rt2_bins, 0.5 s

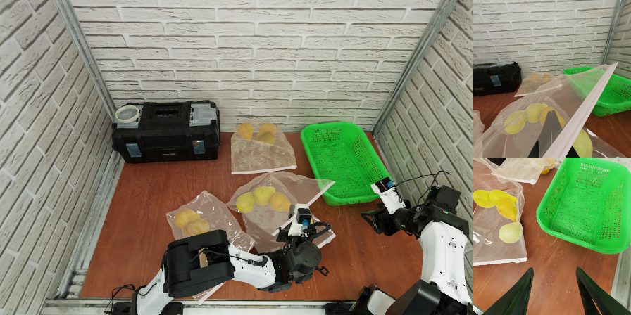R 257 -361 164, 62 30 -73, 47 -88 3, 63. L 252 -112 181, 100 -2 -2, -2 -100 -5, 0. Camera -126 51 887, 63 0 -77, 1 -100 0

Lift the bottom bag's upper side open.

0 141 117 157 127 134 133 60 179 162 164 129 146 143 255
